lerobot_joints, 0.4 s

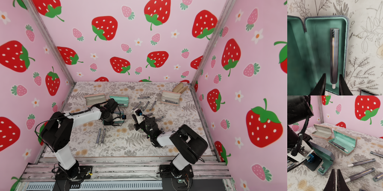R joints 41 89 23 56 0 -1, 309 -40 136, 75 64 -18, 65 -76 0, 5. L joints -33 103 66 -36 -10 57, 333 128 40, 32 0 -95, -94 -4 -32, 23. Camera -148 -78 893, 65 -3 -76, -2 -100 3
{"right_j1.pos": 41.4, "right_j2.pos": 89.4, "right_j3.pos": 22.7, "right_j4.pos": 56.4, "right_j5.pos": -0.2, "right_j6.pos": -0.7, "right_grip.pos": 5, "left_j1.pos": -32.8, "left_j2.pos": 103.2, "left_j3.pos": 65.9, "left_j4.pos": -35.9, "left_j5.pos": -10.1, "left_j6.pos": 56.6, "left_grip.pos": 24}

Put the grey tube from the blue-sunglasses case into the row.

{"right_j1.pos": 41.4, "right_j2.pos": 89.4, "right_j3.pos": 22.7, "right_j4.pos": 56.4, "right_j5.pos": -0.2, "right_j6.pos": -0.7, "right_grip.pos": 4, "left_j1.pos": -32.5, "left_j2.pos": 105.2, "left_j3.pos": 67.0, "left_j4.pos": -36.1, "left_j5.pos": -10.0, "left_j6.pos": 56.3, "left_grip.pos": 24}
